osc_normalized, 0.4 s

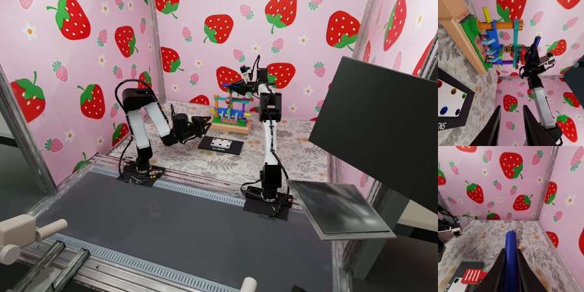R 508 15 272, -5 100 -8, 100 5 -1, 19. L 271 64 173, 89 -45 2, -3 0 100, 35. Camera -871 -350 872, 78 25 -58, 30 -95 0

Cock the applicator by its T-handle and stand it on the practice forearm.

[0.003, 0.001, -0.018, 0.000, 0.000, 0.000, 1.00, 0.000, 0.000, 0.000, 0.000, 0.000, 0.000, 0.27]
